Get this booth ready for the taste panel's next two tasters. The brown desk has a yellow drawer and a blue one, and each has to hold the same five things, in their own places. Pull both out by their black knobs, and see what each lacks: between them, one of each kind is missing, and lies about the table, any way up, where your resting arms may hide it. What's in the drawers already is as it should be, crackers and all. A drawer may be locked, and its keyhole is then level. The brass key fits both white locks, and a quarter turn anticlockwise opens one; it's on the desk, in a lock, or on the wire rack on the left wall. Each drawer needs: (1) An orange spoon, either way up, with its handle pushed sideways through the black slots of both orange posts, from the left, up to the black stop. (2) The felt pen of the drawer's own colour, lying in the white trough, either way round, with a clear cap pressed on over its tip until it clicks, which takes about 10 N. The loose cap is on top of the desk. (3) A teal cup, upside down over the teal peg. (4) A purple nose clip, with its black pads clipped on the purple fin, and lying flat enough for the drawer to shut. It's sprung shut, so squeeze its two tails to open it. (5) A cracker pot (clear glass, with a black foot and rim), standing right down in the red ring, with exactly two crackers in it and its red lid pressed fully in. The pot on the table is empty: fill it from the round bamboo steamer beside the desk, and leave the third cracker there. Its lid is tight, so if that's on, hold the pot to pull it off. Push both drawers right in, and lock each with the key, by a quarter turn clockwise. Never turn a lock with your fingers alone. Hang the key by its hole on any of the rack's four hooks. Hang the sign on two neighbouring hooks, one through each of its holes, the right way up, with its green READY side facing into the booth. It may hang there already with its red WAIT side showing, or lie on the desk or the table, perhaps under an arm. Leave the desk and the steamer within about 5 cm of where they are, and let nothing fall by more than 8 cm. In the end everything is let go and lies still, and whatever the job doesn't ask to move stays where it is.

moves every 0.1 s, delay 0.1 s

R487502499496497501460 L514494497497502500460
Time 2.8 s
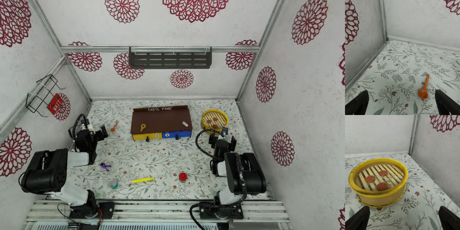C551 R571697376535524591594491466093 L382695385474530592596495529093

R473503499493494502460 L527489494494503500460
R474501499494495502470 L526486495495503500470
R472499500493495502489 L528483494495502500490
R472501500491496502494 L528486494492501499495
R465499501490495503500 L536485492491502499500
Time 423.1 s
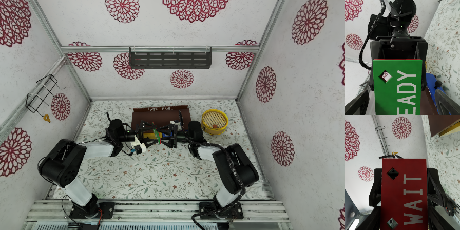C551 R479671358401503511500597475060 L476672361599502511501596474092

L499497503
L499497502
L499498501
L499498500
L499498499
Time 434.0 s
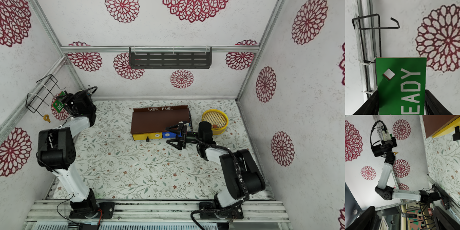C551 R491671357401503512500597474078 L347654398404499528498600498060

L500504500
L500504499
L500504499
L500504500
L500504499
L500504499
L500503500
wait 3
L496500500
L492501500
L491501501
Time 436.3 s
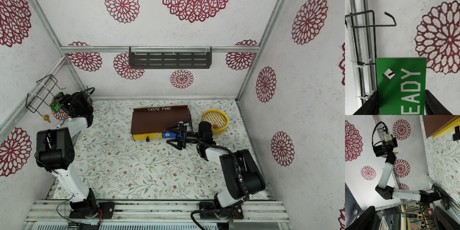C551 R491671357401503512500597474078 L343655398404499530499600497060

L487507503
L488507503
L490507504
L493506505
L495505505
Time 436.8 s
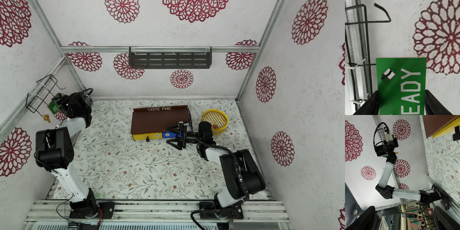C551 R491671357401503512500597474078 L340656398404500529499600496060

L496505506
L496505505
L496505505
L496504505
L497503504
L498502503
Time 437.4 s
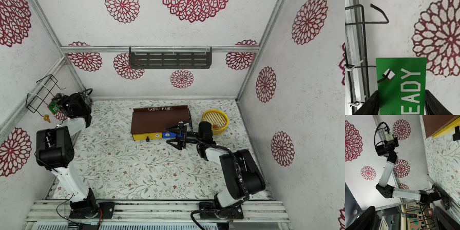C551 R491671357401503512500597474078 L339657398404499529499600497060

L500501502
L501501502
L501501502
L501501502
L501501501
L501502501
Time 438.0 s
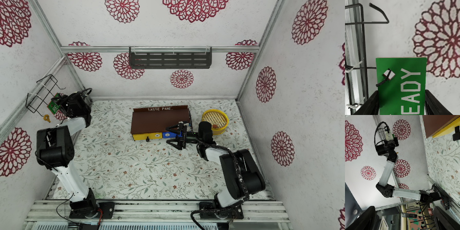C551 R491671357401503512500597474078 L338657399404499528499600498060

hold
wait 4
L500502500499500500515
L500502500499500500515
L500501500499500500511
L500498499
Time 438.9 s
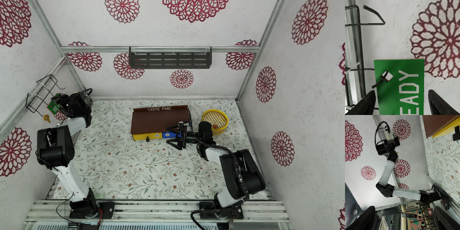C551 R491671357401503512500597474078 L338658399404500528499600497074

L500496498
L500495498
L510496495
L518496494
L522496491
L519495490
L516491487502498500500
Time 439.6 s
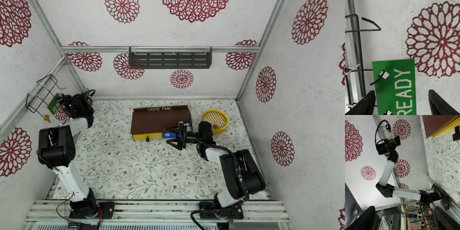C551 R491671357401503512500597474078 L342660400405501530499600494074

L512487485504497500500
L512486484504497500500
L512488486504497500500
L512491486503497500500
L511492486503497500500
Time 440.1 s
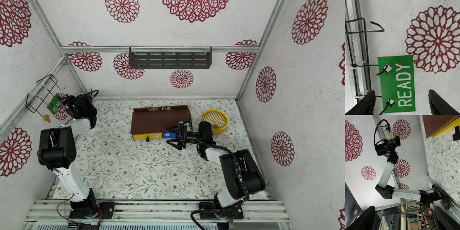C551 R491671357401503512500597474078 L346660399405501530499600494074

L511492486503497500500
L509490487504497500500
L506489488504498500500
L504489488504498500500
L502490488504498500500
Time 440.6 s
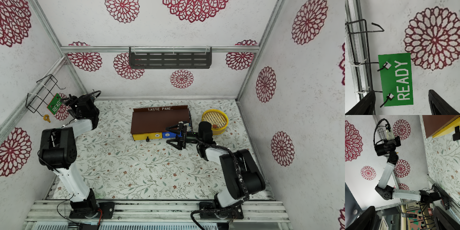C551 R491671357401503512500597474078 L349660398405501530499600493074

L502490489504498500500
L502490489504498500500
L502491492504498500500
L502493495503499500500
L501498498
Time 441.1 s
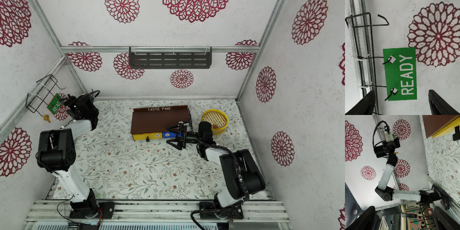C551 R491671357401503512500597474078 L349658396404500529499600496074

hold
hold
hold
hold
hold
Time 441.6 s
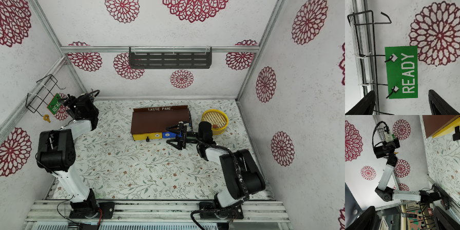C551 R491671357401503512500597474078 L350657395404500528499600497074

hold
hold
hold
hold
hold
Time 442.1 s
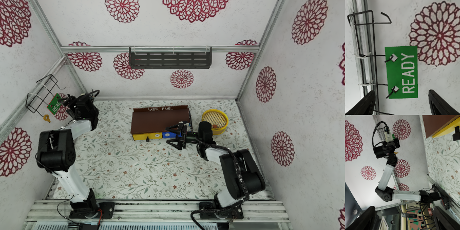C551 R491671357401503512500597474078 L350657395404500528499600497074

hold
hold
hold
hold
hold
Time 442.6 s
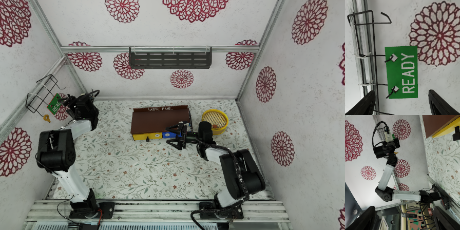C551 R491671357401503512500597474078 L350657395404500528499600497074

done
